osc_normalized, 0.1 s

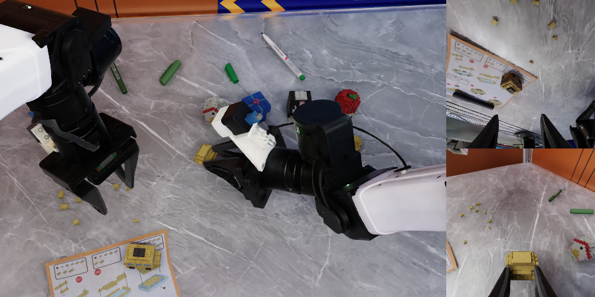R 378 10 69, 40 83 -40, 90 -43 1, 26. L 295 146 120, -20 -22 -95, 78 -62 -2, 46. Camera -13 17 703, 54 -2 -84, -1 -100 2

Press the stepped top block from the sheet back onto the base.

[0.027, -0.009, -0.026, 0.001, 0.002, 0.019, 1.00, -0.002, -0.001, -0.002, 0.003, -0.004, -0.005, -0.03]
